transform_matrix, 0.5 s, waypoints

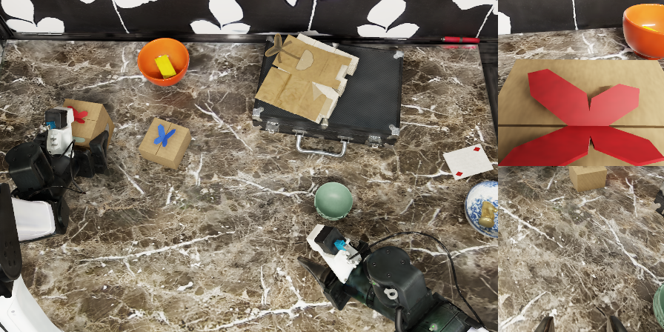R 201 -92 110, 55 68 -48, 78 -63 -1, 36. L 466 355 44, 91 -16 -38, -17 -99 1, 83. Camera -1 -3 939, 40 2 -92, 1 -100 -2
right matrix: 0.308 0.777 0.549 0.201 0.373 -0.629 0.682 -0.092 0.875 -0.005 -0.483 0.110; gripper: 0.036
left matrix: 0.372 -0.172 0.912 0.466 -0.053 -0.985 -0.164 0.355 0.927 0.013 -0.375 0.044; gripper: 0.083

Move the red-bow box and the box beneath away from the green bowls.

right matrix: 0.303 0.780 0.548 0.201 0.369 -0.626 0.687 -0.092 0.879 -0.006 -0.477 0.111
left matrix: 0.364 -0.075 0.928 0.503 -0.016 -0.997 -0.075 0.382 0.931 0.012 -0.364 0.048; gripper: 0.079
